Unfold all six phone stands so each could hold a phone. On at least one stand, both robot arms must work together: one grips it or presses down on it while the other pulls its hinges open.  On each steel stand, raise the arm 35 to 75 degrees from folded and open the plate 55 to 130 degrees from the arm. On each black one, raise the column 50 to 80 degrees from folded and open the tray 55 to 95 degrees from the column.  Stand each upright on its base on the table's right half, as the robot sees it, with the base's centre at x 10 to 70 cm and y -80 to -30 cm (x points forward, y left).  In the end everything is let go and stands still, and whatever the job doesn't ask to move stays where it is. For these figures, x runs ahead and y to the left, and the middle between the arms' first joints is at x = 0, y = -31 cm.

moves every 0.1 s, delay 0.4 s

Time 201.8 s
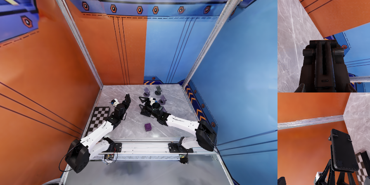C550 R500661359430514570503599484093 L482668358521533592539411523048

L500469499505493483490
L497479501504495489490
L498485500503497492490
L500487500503499493490
L501487500502500494490
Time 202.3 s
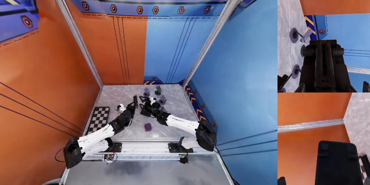C550 R501661360432514572504599485093 L494659349529523593509403521048

L501488499502500495490
L501491499502500497490
L500493499
L500496499
L500497499
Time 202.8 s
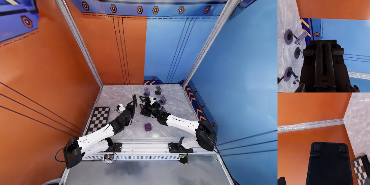C550 R501661360432514572504599485093 L493657350527520594503402520048

L500498499
hold
hold
hold
hold
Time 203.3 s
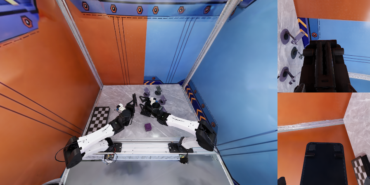C550 R501661360432514572504599485093 L493655350527518595501402519048

L508500494500503500490
L515500489500506500490
L520500485500508500490
L520500484500508500490
L516500487500507500490
L512500489500506500490
L506500495
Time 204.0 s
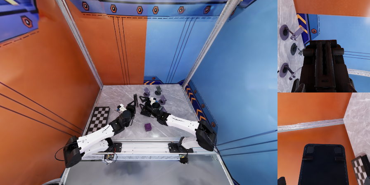C550 R501661360432514572504599485093 L497655347532518593502402518048

L503501497
L502502499
L502502499
L502502499
L502502499
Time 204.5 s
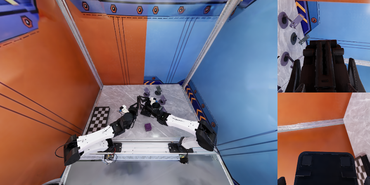C550 R501661360432514572504599485093 L501655343538518591503402518048

L502502499
L501502500
hold
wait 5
R499500500500500500461
R499500500500500500461
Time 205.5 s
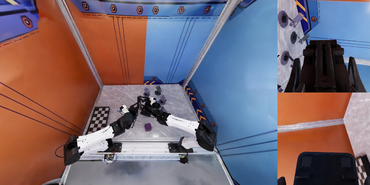C550 R501661360432514572504599485093 L502655342539518590503402518048

R499500500500500500480
R500500500500500500485 L500502500
R499499498500495501485 L496501497499504500490
R498499496500490502485 L491501495500509499490
R497498492500482503490 L485500490500518497490
R496498489500476503490 L481500487500524496490
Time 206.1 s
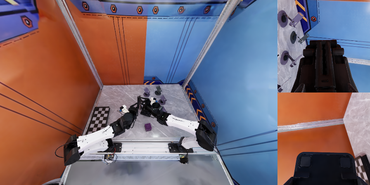C550 R501661360432514572504599485070 L502655342539518590503402518048

R497497486500471505490 L482500484500528496490
R497498483499468505490 L485500482500531495490
R496499481499467506490 L492500478499534495490
R496498479498466506490 L496500475499536494490
R496495478499465506490 L505497469500538494490
